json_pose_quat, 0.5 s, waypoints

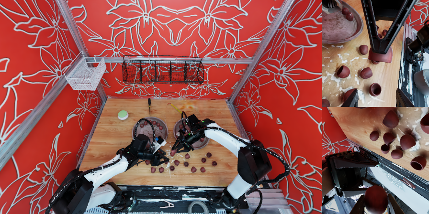R 215 -23 152, -35 75 -55, -28 -65 -71, 28. L 187 33 123, 7 -89 -45, -85 -30 45, 51. Camera -92 60 861, 66 0 -75, 1 -100 1
{"right": {"position": [0.215, -0.023, 0.152], "rotation": [0.415, -0.880, 0.054, 0.226], "gripper": 0.028}, "left": {"position": [0.187, 0.033, 0.123], "rotation": [0.442, 0.755, -0.396, 0.279], "gripper": 0.051}}

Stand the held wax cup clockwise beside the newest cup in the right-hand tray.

{"right": {"position": [0.301, -0.162, 0.120], "rotation": [0.231, -0.924, 0.291, 0.091], "gripper": 0.023}, "left": {"position": [0.187, 0.124, 0.100], "rotation": [0.240, 0.839, -0.404, 0.274], "gripper": 0.047}}
